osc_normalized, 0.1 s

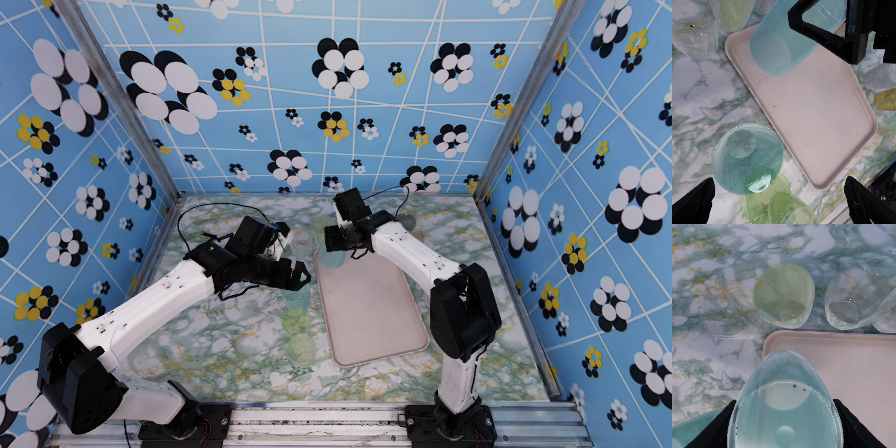R 418 -50 160, 47 31 -82, 28 -94 -20, 63. L 285 65 192, 32 -49 -81, -34 -86 38, 91. Camera -112 -50 876, 63 1 -77, 0 -100 -1

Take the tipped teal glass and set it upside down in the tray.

[0.001, 0.001, -0.044, -0.032, -0.002, 0.007, 0.52, -0.005, -0.004, -0.015, 0.075, -0.014, -0.014, -1.00]
